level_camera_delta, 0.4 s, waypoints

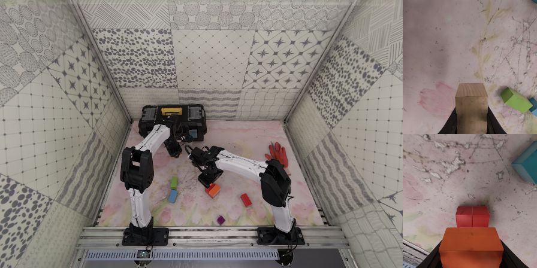R 46 810 345, 0 100 -1, 70 1 71, 59. L -138 791 497, 8 100 2, 48 -2 -88, 29. Camera 903, 0 78 63, 100 -1 0

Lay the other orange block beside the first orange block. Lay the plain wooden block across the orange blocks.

R501520500501500501489 L500501502500499500490
